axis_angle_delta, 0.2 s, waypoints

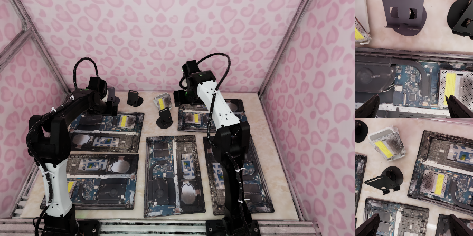R 491 -137 186, 37 16 -91, 19 -98 -10, 91. L 514 258 87, 41 2 -91, 3 -100 -1, 90. Camera -139 -80 882, 62 -2 -79, -1 -100 2

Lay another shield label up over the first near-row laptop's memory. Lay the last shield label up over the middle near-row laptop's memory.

right position: 2.2 2.7 1.3; rotation: 0.07 -0.88 0.47 11.5; gripper: 9.1
left position: 2.5 3.6 3.3; rotation: 0.09 -0.99 0.08 13.6; gripper: 9.1
